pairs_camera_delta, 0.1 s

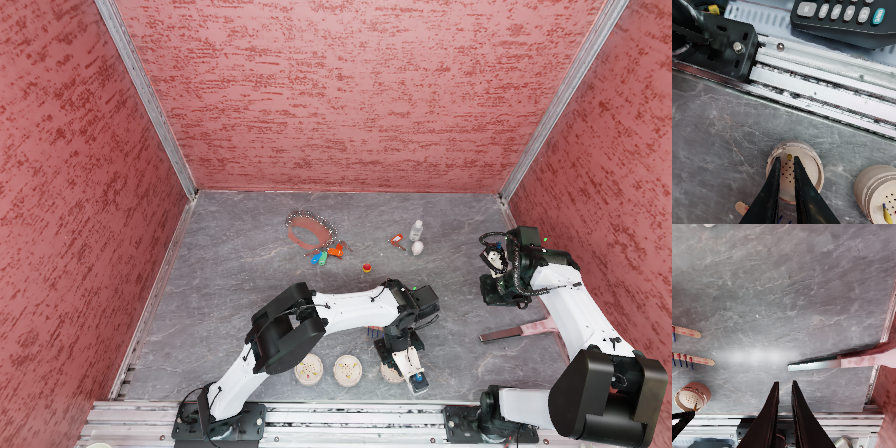R 383 184 820, -2 46 89, 100 2 1, 13. L 161 350 788, 21 87 44, -95 29 -14, 13. Camera 882, 1 -63 -77

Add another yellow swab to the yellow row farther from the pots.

R: position x=+0 y=+0 z=+0 grip=+1 | L: position x=-2 y=+7 z=+10 rotation rx=+0.0 ry=-0.5 rz=+0.2 grip=+1
